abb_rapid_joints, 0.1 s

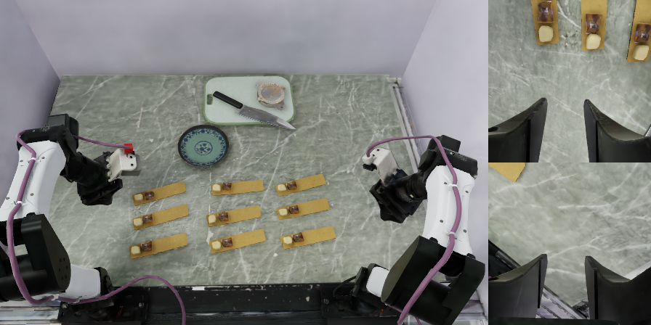R joints -27 71 57 -71 -22 -74, 190 -368 129, 25 29 -92, 74 -67 -1, 40. L joints 10 81 63 -70 25 85, 240 304 125, 11 -42 -90, -97 -25 0, 40. Camera -179 6 955, 52 -3 -85, -2 -100 3
T_ROB_R: MoveAbsJ [-27.5,70.7,56.8,-71.0,-21.6,-74.1], vmax, fine, tool0;
T_ROB_R: g_MoveTo 39.8;
T_ROB_L: MoveAbsJ [10.3,80.8,63.0,-70.2,25.5,84.7], vmax, fine, tool0;
T_ROB_L: g_MoveTo 39.8;

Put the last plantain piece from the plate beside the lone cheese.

T_ROB_R: g_MoveTo 39.6;
T_ROB_L: MoveAbsJ [10.8,79.3,62.6,-72.4,25.6,86.5], vmax, fine, tool0;
T_ROB_L: g_MoveTo 39.3;
